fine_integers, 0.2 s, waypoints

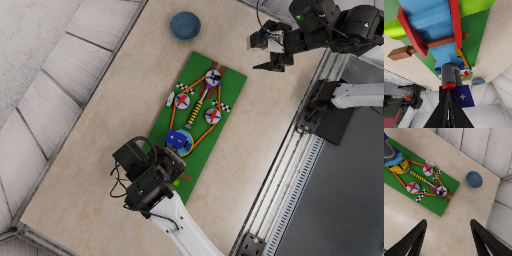R 289 -276 228, 61 19 -77, 50 -84 19, 78. L 375 81 165, -1 -45 -89, 97 -22 10, 0. Camera 318 72 845, 6 -12 -99, -89 -46 0
28917,-27555,22842,-28207,-8780,-10656,7796,37457,8055,16465,21736,16893,-4122,0

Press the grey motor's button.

28917,-27555,22843,-28203,-8781,-10680,7780,37523,8102,16695,21733,16876,-3977,0
